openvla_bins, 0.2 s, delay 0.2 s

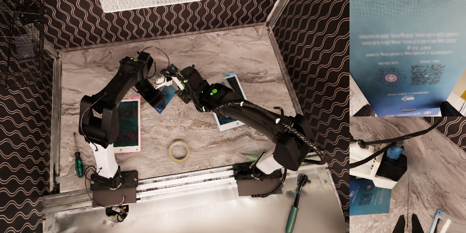R 31 -131 826, -32 -36 88, 69 -72 -4, 10. L -72 -61 901, 41 49 77, 57 53 -63, 75. Camera 918, -2 -31 -95

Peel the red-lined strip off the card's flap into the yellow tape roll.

128 151 122 120 128 131 11 128 128 128 128 128 128 179
